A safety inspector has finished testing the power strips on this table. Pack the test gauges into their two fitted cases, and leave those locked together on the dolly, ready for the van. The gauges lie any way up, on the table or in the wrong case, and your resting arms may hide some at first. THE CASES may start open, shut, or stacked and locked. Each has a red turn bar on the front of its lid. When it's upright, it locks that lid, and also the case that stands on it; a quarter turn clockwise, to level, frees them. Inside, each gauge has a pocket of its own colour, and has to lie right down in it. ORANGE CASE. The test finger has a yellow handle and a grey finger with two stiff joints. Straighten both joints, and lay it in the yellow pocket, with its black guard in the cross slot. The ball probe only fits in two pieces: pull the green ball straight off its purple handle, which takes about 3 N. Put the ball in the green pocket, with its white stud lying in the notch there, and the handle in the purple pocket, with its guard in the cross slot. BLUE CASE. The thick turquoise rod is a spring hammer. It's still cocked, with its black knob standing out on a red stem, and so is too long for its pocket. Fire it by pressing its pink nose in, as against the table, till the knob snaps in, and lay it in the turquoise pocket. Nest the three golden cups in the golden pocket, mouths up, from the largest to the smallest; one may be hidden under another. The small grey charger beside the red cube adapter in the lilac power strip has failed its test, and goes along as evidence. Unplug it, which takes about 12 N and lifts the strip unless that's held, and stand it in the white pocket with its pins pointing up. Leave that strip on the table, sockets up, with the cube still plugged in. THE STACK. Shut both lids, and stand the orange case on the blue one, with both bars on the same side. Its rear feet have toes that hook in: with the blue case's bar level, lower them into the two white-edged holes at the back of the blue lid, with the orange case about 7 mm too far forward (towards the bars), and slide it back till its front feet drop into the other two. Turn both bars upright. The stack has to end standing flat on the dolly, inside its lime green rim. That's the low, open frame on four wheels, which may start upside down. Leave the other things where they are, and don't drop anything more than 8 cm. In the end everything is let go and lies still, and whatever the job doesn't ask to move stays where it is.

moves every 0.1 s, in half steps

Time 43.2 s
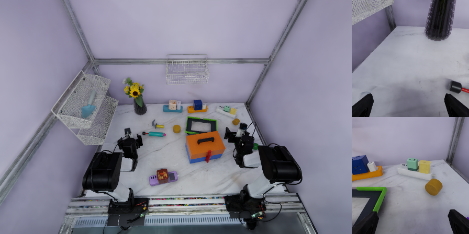C550 R594690388504517598600506495092 L422697379467534588594509532092

R498474467496498498466 L546488493492520503493
R497448434492494499466 L592476486485540505493
R495424405490492498460 L632462478480556507489
R492424397486490497466 L644464474477564510492
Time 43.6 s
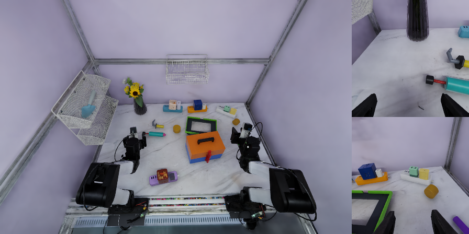C550 R593675379502511599600506497040 L436691377483536592598511514081

R479472398472488495460 L643478472469564513488
R463516399458488496468 L641484471465564516492
R442538405456488497482 L643482467465566516489
R425532409460488497500 L642478465467566517492
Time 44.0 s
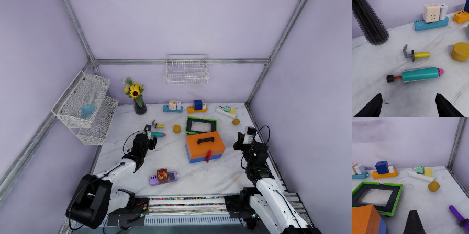C550 R585668364494518598600504506000 L460686374512547588596516479067

R417530412465494496500 L641476462468566515489
R423528414467502495500 L640472460470566516492
R431526416471508492500 L638474459471566514489
R443518418477516493500 L638478457468568515492
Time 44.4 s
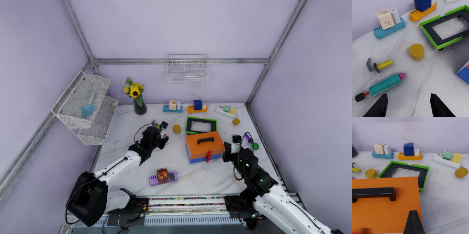C550 R563671349477533592597504522000 L483679371536558573583517446054

R454506423483522493500 L637480454468568515491
R455500430488526493500 L637476454470568516495
R461500437491528494500 L636474452471570514500
R461498441497526497500 L635474449471570514500
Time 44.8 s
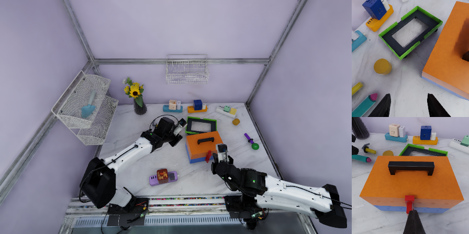C550 R547675335476545586597501526000 L506673367553568550559513420047

R479520457500524500500 L632474446471570514500
R489538469501520503500 L631472443471570514500
R506572485498514504500 L611482446473560513500
R513594495498508504500 L589494450476552512500
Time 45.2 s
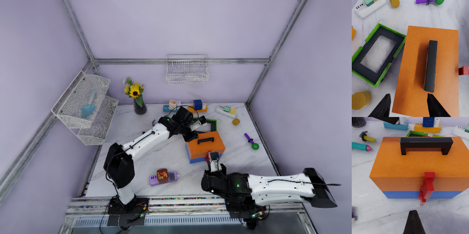C550 R542685329482550585598499522000 L529668363562574525531506405047

R513570501 L555516455480534511500
R501530503502504505500 L536528465485522509500
R490492504504504512500 L518524473489512506500
R494490504503504508500 L511510483493508501500
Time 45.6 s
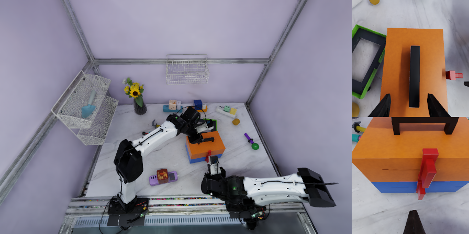C550 R543692328482550585598500521000 L534671359560578514521501402047

R498492504 L506500490496506498500
R501492503 L506496491
R503492503 L506496491
R503492503 L506496491
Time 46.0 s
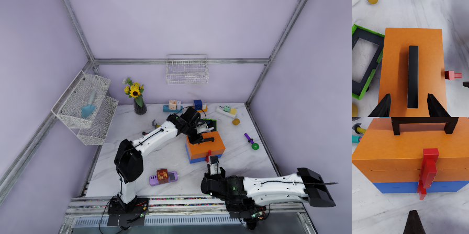C550 R543692328482550585598501521000 L534671359561578513521501402047

R503492503 L505496493
R503492503 L504496495
R503492503 L503496497
R503494503 L503498499
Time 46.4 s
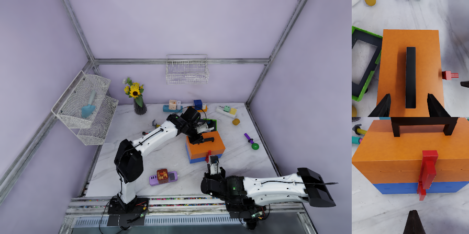C550 R543692329482550585598501520000 L535671358562578512519500402047

R502496501
hold
hold
hold
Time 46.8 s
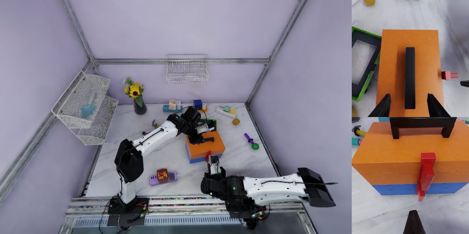C550 R543691329483549585598500520000 L535671358562578511519500402047

hold
hold
R498510510 L518518503
R496518520 L532534507499498502500
R495522524500498500500 L538540507
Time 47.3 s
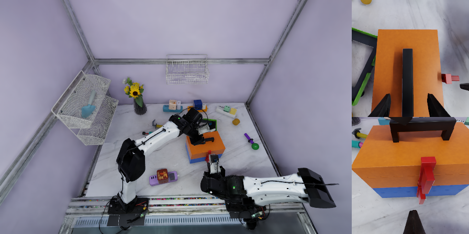C550 R543691331483548586598501518000 L538674357561579509517499401047

R497532524 L536536512
R491536522496492498500 L527524518503494497500
R487536521496490498500 L523514522506492496500
R484530513496490500500 L518508520506492496500
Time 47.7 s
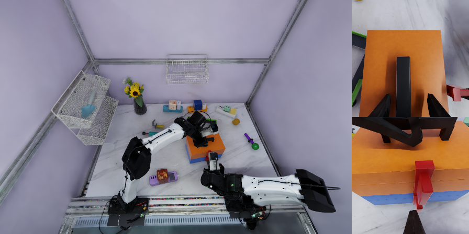C550 R544694335485547587599500517000 L542680358560579508517498401047

R483526510496490500500 L513506516505494498500
R484522508495490502500 L507502514505494498500
R489526511496492500500 L504502512503494499500
R489528511496492500500 L501502513503494499500
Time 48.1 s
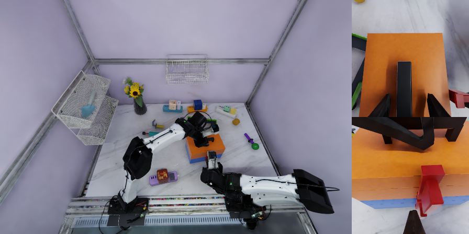C550 R543695337484547587598500518000 L543680358561579509517499401047

R489528511496492500500 L502502512503494499500
R490524509495492502500 L502502512503494499500
R490520504495492502500 L501504509502494501500
R491518501495490502500 L500504506
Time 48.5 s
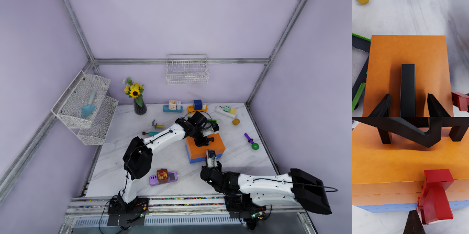C550 R542696339484546587598500518000 L543680359561578511519500402047

R493518497496492500500 L498506504499498502460
R495518496494492500500 L500504500500500500460
R496518494494492500500 L500500500500500500473
R496518494494492500500 L498500499500500500485
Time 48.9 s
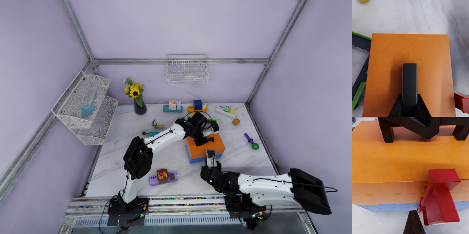C550 R542697339483547586598501519000 L543681360561579512519500402016

R497516497496494500500 L500500500500500500485
R497510497 L500500500500500500485
R498502499
hold
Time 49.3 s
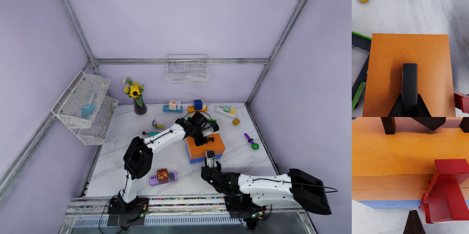C550 R541698339481549585598501522000 L543681360561579512519500402016

hold
hold
hold
R510500502 L496508498499500502490
R520498504 L494516498498500504490
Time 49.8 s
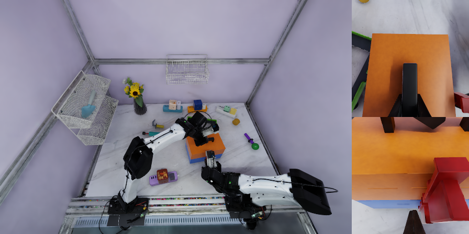C550 R542699339481549585598501521000 L543680360561579512519500402016

R527498507 L494516498
R526496506 L494516498
R518498503 L494514498
R520502504 L494516498
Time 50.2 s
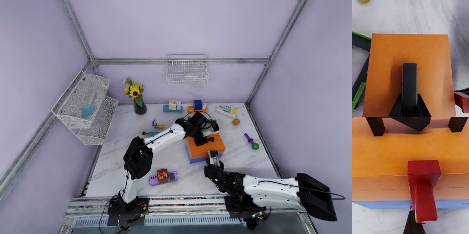C550 R544698339478549585597504523000 L543681360561578512520500402016

R524504503501502492500 L493516497
R528506505501504492500 L493514495
R530508506501504492500 L493514495
R530512506501504492500 L493514495498500506490
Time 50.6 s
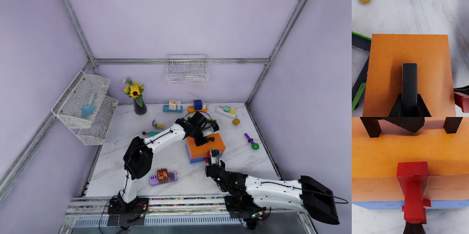C550 R546698340478548585597505523000 L544681360561578512520500402016

R526516504501504492500 L493514495498500506490
R519518501501502492500 L493514495498500506490
R515516500499502493500 L493514495496500505490
R512514498499502493500 L493514495
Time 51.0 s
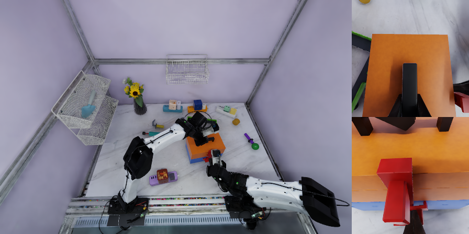C550 R548699341479547586597504522000 L544681360561578512520500402016

R512512498499502493500 L493514495
R510512497499502493500 L493514495
R510512497499502493500 L493514495
R510512497497502492500 L493514495
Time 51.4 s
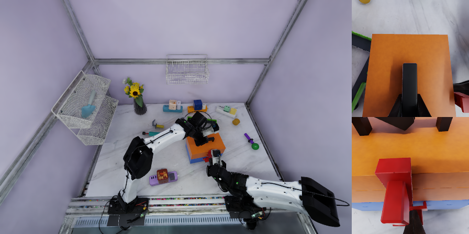C550 R548699341479547586598504522000 L544681360561578512520500402016

R510512497499502493500 L493514495
R510510497499502493500 L493514495
R510510497498500495500 L493514495
R508506497 L493514495
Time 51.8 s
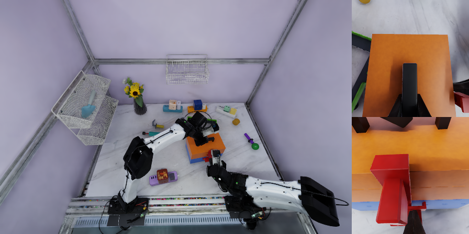C550 R549700341480547586598503521000 L544681360561578512520500402016

R506506496 L493514495
R505506498 L493514495
R505506498 L493514495
R505506498 L493514495
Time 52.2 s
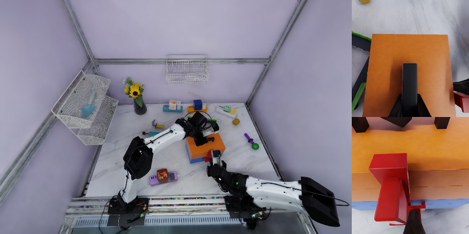C550 R549700341480547586598502521000 L544681360561578512520500402016

R503506497 L493514495
R503506499 L493514495
R503506499 L493514495
R503506499 L493514495
R501504498 L493514495
R501504498 L493514495
L493514495
L493514495
L493514495
L493514495
R494498489502498496500 L495510496498500504490
R489494478504496491500 L498506499499500502490
R472498478510492480500 L498502499
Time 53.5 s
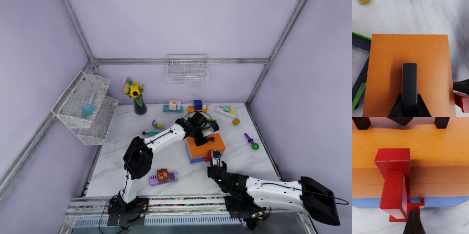C550 R549700339481547586597498522000 L544681360561578512520500402016

R453500483514488476500 L499500502496500498490
R438502492518486473500 L498498504494500500490
R424482506527486481500 L498498506492500499490
R403450515536486495500 L500496504488502497490
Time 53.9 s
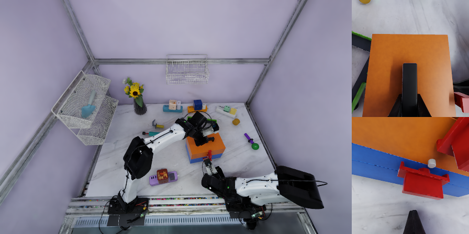C550 R547711334487553584589468533000 L544680360561578512520499402016

R387436519540486503500 L500494504486502498490
R404434517533492514500 L500494504486500498490
R413438517531492515500 L498494504486500498490
R420442515529492514500 L498494504486500497490
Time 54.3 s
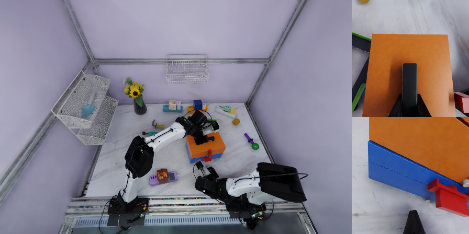C550 R539710335485547587582456537000 L544680361562578510519497402016

R419448513528492511500 L498494504486500497490
R420448515526494515500 L499494502486500497490
R426444517523496518500 L499494502488500497490
R432444520522498520500 L500496500488500497490
